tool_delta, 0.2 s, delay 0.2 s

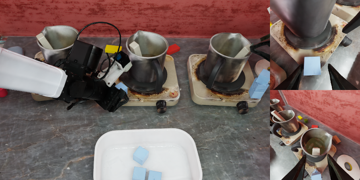R 341 395 525, -54 53 65, 75 -4 66, 47. L -36 545 474, 52 71 47, 68 -2 -73, 56. Camera 599, 2 74 67, 100 -2 0

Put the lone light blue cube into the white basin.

R500500499499500500501 L509495500503502500501
